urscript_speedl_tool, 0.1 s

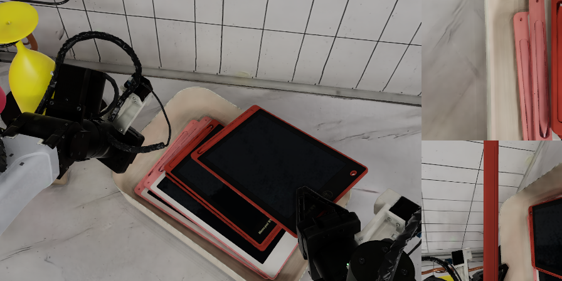R 132 562 241, -25 30 92, 24 94 -24, 5. L -130 690 401, 35 82 45, 80 -1 -60, 3. Camera 766, 1 86 51, 100 -1 0

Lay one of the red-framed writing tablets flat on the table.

speedl(in_tool([0.219, 0.066, -0.139, -0.19, 0.68, 0.15]), a=5) # right
rq_move(255) # right
speedl(in_tool([0.000, 0.000, 0.000, 0.00, 0.00, 0.00]), a=5) # left
rq_move(255) # left
